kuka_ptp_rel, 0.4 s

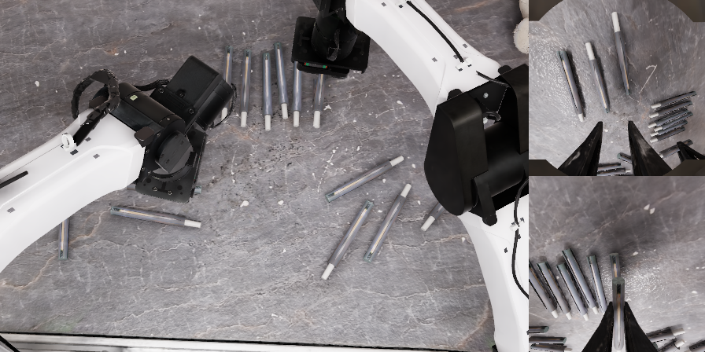R joints 26 143 128 -71 -1 35, 447 -81 51, 5 5 -100, -15 -99 -6, 13. L joints -36 99 66 -48 -9 -112, 289 121 80, 22 2 -97, 95 -24 21, 36. Camera 6 13 838, 33 -1 -94, -2 -100 0

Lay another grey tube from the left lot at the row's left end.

R: PTP_REL {A1 -0.07, A2 -0.12, A3 -2.23, A4 1.86, A5 -0.08, A6 -0.50}
R: GRIP(0.0)
L: PTP_REL {A1 0.02, A2 0.58, A3 -0.19, A4 4.61, A5 -0.06, A6 0.47}
L: GRIP(35.9)
